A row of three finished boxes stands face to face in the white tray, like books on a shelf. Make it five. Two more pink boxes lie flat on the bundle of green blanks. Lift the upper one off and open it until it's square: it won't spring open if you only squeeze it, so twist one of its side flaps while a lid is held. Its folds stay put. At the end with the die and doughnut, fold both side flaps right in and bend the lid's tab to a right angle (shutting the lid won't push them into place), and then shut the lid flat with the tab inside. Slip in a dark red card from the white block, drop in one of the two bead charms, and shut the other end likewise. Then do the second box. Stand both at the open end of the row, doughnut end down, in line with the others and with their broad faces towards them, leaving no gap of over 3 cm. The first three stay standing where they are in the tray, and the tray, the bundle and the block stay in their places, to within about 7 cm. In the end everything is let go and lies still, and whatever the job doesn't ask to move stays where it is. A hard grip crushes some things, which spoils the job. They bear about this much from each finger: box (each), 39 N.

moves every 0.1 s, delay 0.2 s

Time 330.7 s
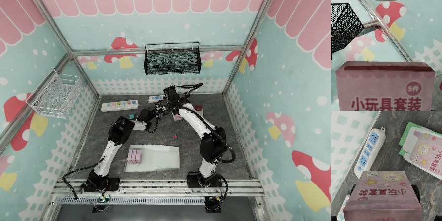C553 R507676397494573568553560440085 L507683405585464538552562441064

R499507508
R499507509500499501500
R499504507
R500502505
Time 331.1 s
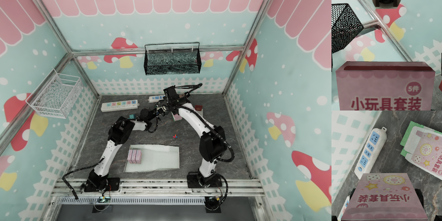C553 R506678399493573568553560440085 L507684405585464538552562441064

R500498503
R500498502501499501495
R501498502500499501495
R501498502500499500493
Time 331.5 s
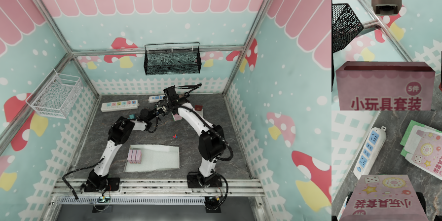C553 R506679400493573568553560440083 L507684405585464538552562441064

R501498502500499500493
R500498501500499500493
R499498501500499500493
R500498501500500500493
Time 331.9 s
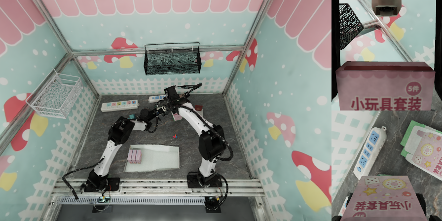C553 R506679400492573567553560441075 L507684405585464538552562441064

R500498501501500500493
R500497501501500500493
R501498501501501500493
R501498501501501500495
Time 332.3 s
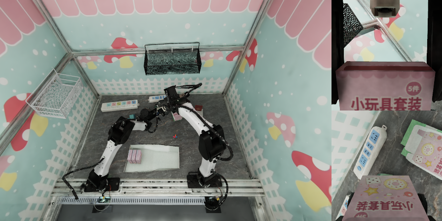C553 R506679400491573567553560441066 L507684405586465537552562441064

R500498501500500500495
R501498501501501500506
R500498501
R501498500
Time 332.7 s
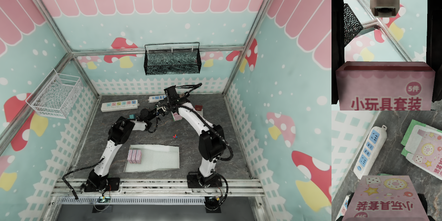C553 R506679400491573567553560441065 L507684405586464537552562441064

R501498500
R500498500
R501498500
R501498500
R501498500
R501498500
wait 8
L500500500500500500519
L500500500500500500519
L500500500500500500512
R497500498
R497501498498498501500
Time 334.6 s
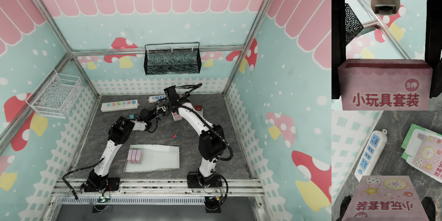C553 R507678401494572569553561441065 L507684405586464538552562441082

R497501498498498501500
R497501498498498501500
R497501498498498501500
R497501498 L487501494
R498500499 L473502489499499500500
L463502485
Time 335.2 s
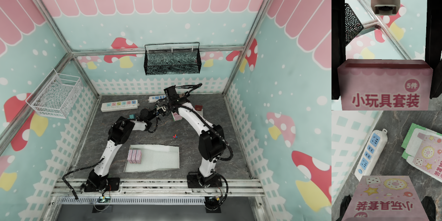C553 R506679401493573568553561441065 L507684404586465538552562441082

L457498485498498501500
L457496485497499502500
R501503500 L460496484496499503500
R501502500 L461496485495499504500
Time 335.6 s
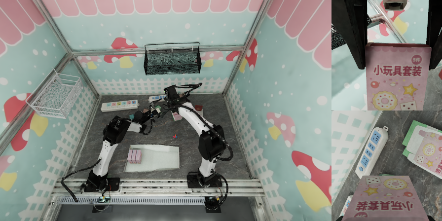C553 R506678400492573568553561441065 L493684401584468544554561442082

R501502501 L461500485494499504500
R501502501 L462504486493499505500
R496504495500495497500 L462506487491498505500
R491506490499489494500 L462509487490498506500
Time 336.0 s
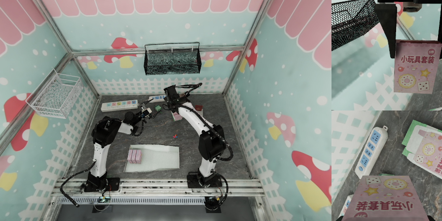C553 R506678400492573568553561441065 L480680398582471549555560442082

R487507485498486493500 L464511488489498506500
R485509481498484492500 L464512489489498507500
R483510476497482491500 L463514489488499507500
R484510475498482491500 L464516489488499507500
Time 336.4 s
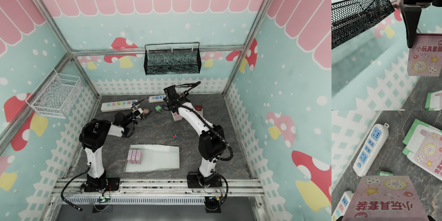C553 R504679399489574566561558446065 L464677394580477556557559443082

R485507475498481491500 L464517489488499507500
R486507474499481491500 L464519488487499507500
R486506475499481492500 L465520488486499507500
R486508474498481492500 L464519487486499507500
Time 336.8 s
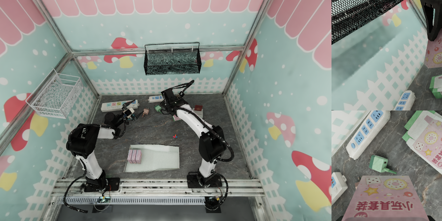C553 R500681394485576563573552455065 L452675392577484562558558443082

R486508474498481492500 L465520487486499507500
R487508474499482492500 L466522487485500506500
R486510470499479491500 L480524490487502505500
R485510467499476490500 L494526493488504503500
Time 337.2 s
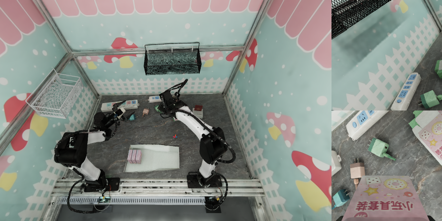C553 R495682389480578559583546468065 L437673390573491568559558444082

R485510465499474489500 L504527495490505502500
R484510464499473489500 L506525496491505501500
R486511463499472489500 L505522496493504501500
R487512462499472489500 L505520496493504500500
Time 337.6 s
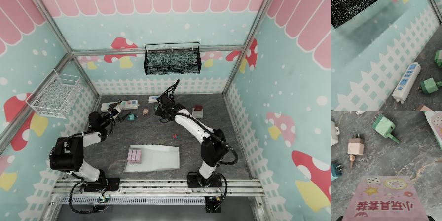C553 R490684380474581553593536491065 L432674389572497570559557442082

R488512462500472490500 L504518497494503500500
R488512461500472490500 L503514499495502500500
R489512461500471491500 L502510500497501500500
R490512461500471491500 L501505500
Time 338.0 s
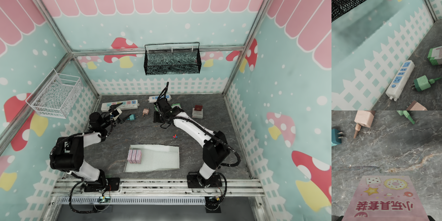C553 R486686372469583546595528513065 L433677388573500568557555439082

R492512461501471491500
R492512461501471491500
R493512460501471492500
R494512460501471492500
